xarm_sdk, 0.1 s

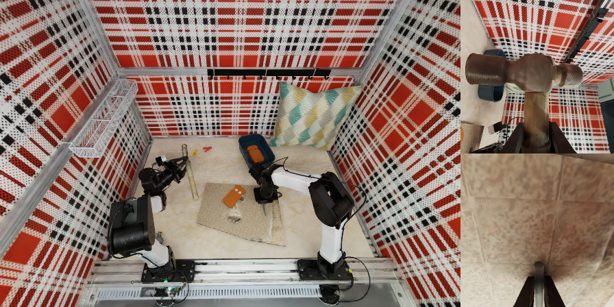R 286 -99 26, -1 0 -100, 8 -100 0, 8. L 393 257 221, 76 -65 2, 4 7 100, 21. Camera -123 75 884, 64 -1 -76, -1 -100 1
right.set_servo_cartesian([286.3, -98.8, 26.0, 179.9, 0.6, 4.8])
right.set_gripper_position(75)
left.set_servo_cartesian([393.0, 257.3, 221.5, 89.1, 4.2, 49.6])
left.set_gripper_position(205)

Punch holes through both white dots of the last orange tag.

right.set_servo_cartesian([289.2, -94.8, 35.8, 180.8, -0.2, 7.0])
right.set_gripper_position(0)
left.set_servo_cartesian([392.9, 257.1, 221.3, 89.2, 4.2, 49.6])
left.set_gripper_position(0)
